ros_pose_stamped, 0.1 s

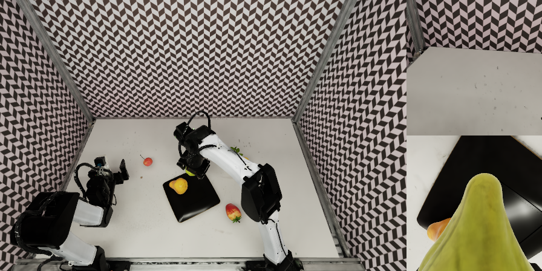R 323 -10 132, 6 15 -99, -47 -87 -16, 65. L 373 329 115, 98 16 -14, 16 -99 0, 92. Camera -112 -58 886, 64 0 -77, 0 -100 0
right_pose: {position: {x: 0.3234, y: -0.0100, z: 0.1323}, orientation: {x: -0.966, y: 0.244, z: -0.013, w: 0.081}}
right_gripper: {position: 0.0653}
left_pose: {position: {x: 0.3728, y: 0.3292, z: 0.1153}, orientation: {x: -0.753, y: -0.062, z: -0.653, w: 0.052}}
left_gripper: {position: 0.0916}

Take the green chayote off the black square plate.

right_pose: {position: {x: 0.3239, y: -0.0133, z: 0.1327}, orientation: {x: -0.966, y: 0.244, z: -0.016, w: 0.084}}
right_gripper: {position: 0.0239}
left_pose: {position: {x: 0.3729, y: 0.3292, z: 0.1154}, orientation: {x: -0.753, y: -0.062, z: -0.653, w: 0.052}}
